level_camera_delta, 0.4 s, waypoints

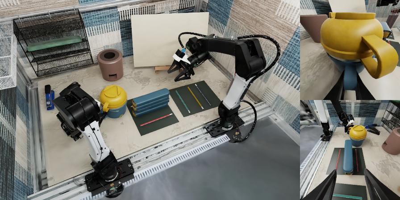R 118 661 769, -82 43 -38, -42 0 91, 66. L -234 797 633, 57 27 78, 80 2 -60, 19. Camera 851, 0 74 67, 100 0 0

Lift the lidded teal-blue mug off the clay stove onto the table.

R499501500499500499501 L502508496493499499481
